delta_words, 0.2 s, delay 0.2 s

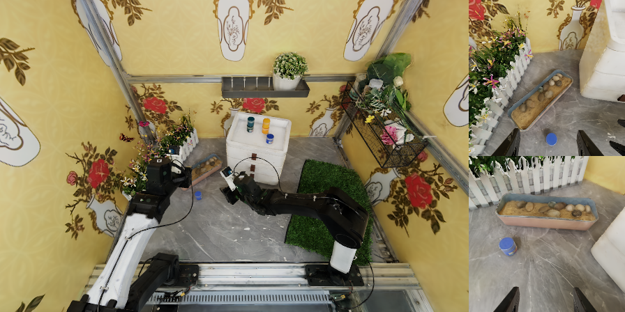R -44 742 453, -59 52 62, 72 0 70, 52. L -200 595 445, 12 48 87, 99 0 -14, 52. Camera 875, -1 76 65, 100 1 0

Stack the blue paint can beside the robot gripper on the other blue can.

R left 92 down 59 near 4 tipaway 3 ccw 13 tipleft 5 open 1 L right 0 tipaway 0 open 1
